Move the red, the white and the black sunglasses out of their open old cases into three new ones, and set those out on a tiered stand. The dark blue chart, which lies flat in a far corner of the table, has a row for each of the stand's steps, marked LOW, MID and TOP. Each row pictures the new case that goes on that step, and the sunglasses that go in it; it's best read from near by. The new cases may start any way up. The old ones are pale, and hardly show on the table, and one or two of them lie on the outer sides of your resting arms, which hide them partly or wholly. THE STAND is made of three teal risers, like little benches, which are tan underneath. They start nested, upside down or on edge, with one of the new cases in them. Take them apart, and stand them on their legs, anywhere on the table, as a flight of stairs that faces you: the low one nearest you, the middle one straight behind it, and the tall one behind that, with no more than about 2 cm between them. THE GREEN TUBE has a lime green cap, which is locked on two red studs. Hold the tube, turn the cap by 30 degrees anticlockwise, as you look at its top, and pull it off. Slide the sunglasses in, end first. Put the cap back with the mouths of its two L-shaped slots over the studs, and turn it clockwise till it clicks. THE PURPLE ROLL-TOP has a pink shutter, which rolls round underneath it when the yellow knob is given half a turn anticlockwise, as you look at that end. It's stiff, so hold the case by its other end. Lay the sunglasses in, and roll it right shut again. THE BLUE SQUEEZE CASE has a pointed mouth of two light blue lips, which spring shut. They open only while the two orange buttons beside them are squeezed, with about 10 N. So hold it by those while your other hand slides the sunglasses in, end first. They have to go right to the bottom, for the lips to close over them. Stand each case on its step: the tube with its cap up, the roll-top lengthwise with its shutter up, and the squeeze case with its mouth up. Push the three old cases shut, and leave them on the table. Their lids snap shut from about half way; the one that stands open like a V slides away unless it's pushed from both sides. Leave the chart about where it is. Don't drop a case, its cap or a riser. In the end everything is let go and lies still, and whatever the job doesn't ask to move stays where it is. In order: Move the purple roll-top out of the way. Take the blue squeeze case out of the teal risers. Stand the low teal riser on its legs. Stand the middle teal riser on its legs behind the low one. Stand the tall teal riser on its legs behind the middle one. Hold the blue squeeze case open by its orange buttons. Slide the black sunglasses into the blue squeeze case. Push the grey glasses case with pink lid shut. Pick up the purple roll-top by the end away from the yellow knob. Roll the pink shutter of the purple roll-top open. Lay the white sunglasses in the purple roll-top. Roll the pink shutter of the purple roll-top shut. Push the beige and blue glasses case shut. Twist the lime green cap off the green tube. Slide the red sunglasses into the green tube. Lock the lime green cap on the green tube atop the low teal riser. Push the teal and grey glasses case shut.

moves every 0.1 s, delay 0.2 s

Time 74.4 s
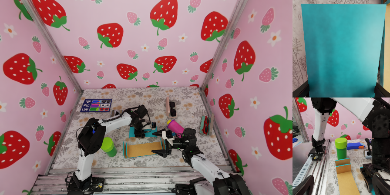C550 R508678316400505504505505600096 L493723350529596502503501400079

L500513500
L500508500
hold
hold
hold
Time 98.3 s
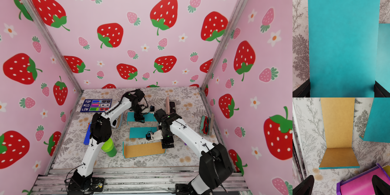C550 R528702327500600501486499599096 L493714376535594500503498400080

R501500498 L501494501
L502494501
L501495501
L501498501
hold
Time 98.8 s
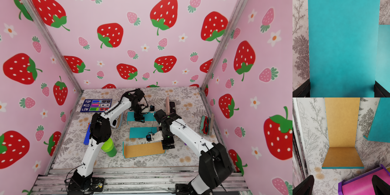C550 R528702326501600500485500599096 L493712376536593501503499400080

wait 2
L502506497
L504511493501500499490
L502514491
L503513492501500500490
L505508497
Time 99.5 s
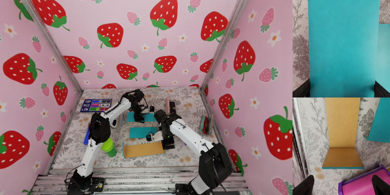C550 R528702326501600500485500599096 L492716374536593500503499400080

L504507499
L501507500501499500490
L500508499
L500506500
L500504499
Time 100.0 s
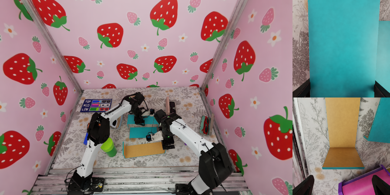C550 R528702326500600500485500599096 L493719373537593501502500400080

L499503499
L499503498
L499503498
L499503498
L499503498
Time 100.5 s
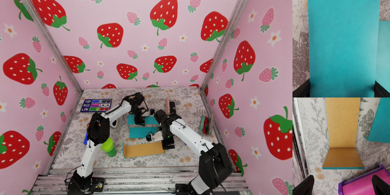C550 R528702326500600500485500599096 L493719373537593501503500400080

L499503499
L499503499
L499502499
L499502499
L498502499
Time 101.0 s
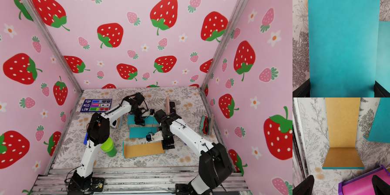C550 R528702326500600500485500599096 L493719373537593502503500400080

L498502499
L499502499
L498502499
L498502499
L498502499
L498502499
L499502499
L499502500
L498502500
L499502500
L499502500
L499502500
L499502500
L499502500499500501518
L499502500499500501518
L500502500499500501516
L502500502
L504500503
L504499503
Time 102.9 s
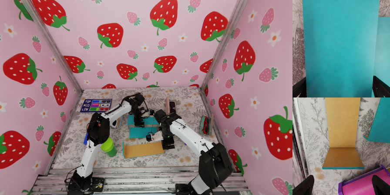C550 R528702326500600500485500599096 L492719372534594501504499400096

L504501502
L502504501
L502505500
L501504499
R499506502 L499498498
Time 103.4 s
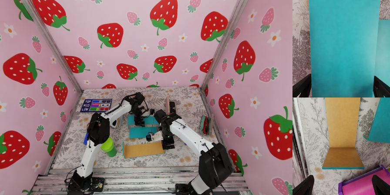C550 R528702326500600500485500599096 L493719373535594501504500400096

R499512503501500500500 L497491498
R500517502 L496487498
R502521499 L495484498
R503520497 L494480498
R502518498 L495476499
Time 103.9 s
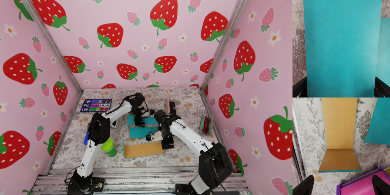C550 R528705327499600502485498599096 L492720371534594499504498400096

R502517498 L493473500501501498500
R502517498 L492469500
R502516498 L491464502502501498500
R502515498 L490462502503500498500
R502513497 L491460503504500497500
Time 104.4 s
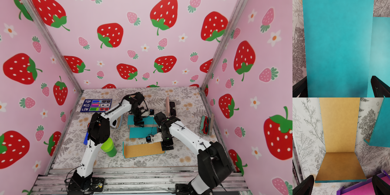C550 R527709327499600502485498599096 L491716371534594498503496400096

R503511497 L492467501503500497500
R503513496 L493471501503500498500
R503515496497500498500 L495474501503501497500
R504517495497500498500 L496476501503501497500
R503517496497500498500 L496478501503501497500
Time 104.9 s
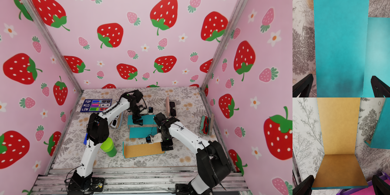C550 R527711327499600502485498599096 L490712372534594498503496400096

R503514496 L497478502504500497500
R504513496 L498480502504500498500
R504514494 L499485501503500498500
R505513493497500498500 L500494499
R504510494497500498500 L500502499
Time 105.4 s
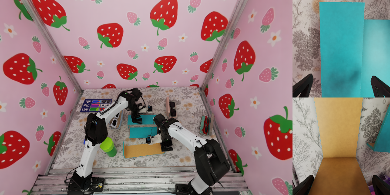C550 R527714327499600502485498599096 L489706372536593501503500400096

R503508496 L499506499
R504507496 L499506499
R504507496 L499505499
R503507496 L499506499
R503506496 L499506499
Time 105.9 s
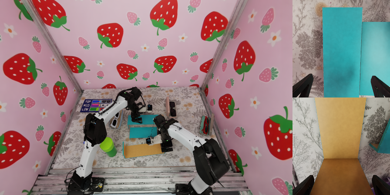C550 R527715327500600501485499599096 L489705372537593501502500400096

R503504497 L499505499
R502502498 L500504500
L500503501
L500503501
L500503501
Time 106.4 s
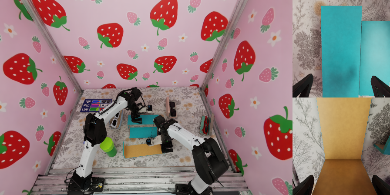C550 R528717326501600499485501599096 L489706372536593501502500400096

L500502501
L501502501
L501502500
L501502500
L501502500
L500502500
L500502500
L500502500
L500502500
L500502500
L500502500
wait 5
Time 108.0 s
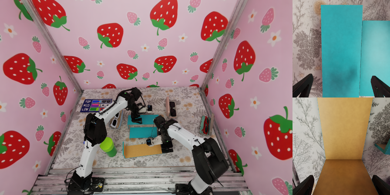C550 R528717326501600499485501599096 L489707372536593500503499400096

hold
R500499501501500500460
R500499501501500500460
R500499500500500500460
R500499500500500500460
R500499500500500500460
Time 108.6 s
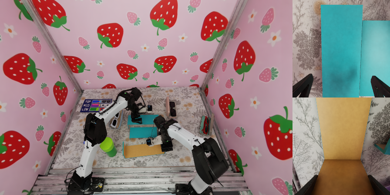C550 R528717326501600499485501599080 L489707372536593500503499400096

R503488496498500499490
R505478492497500498490
R505461492497500498490
R503448494
R498445496 L489495503501499499500
R497449494501501503490 L477491506502498498500
